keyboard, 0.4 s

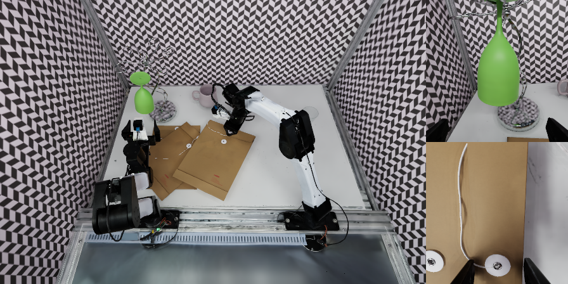R 64 825 585, -20 98 5, 46 5 88, 47. L -303 698 535, -12 -7 99, 98 16 13, 94. Camera 895, -2 85 53, 100 2 0

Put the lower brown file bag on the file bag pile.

R> a91 f6 s28 i1 e16 x43
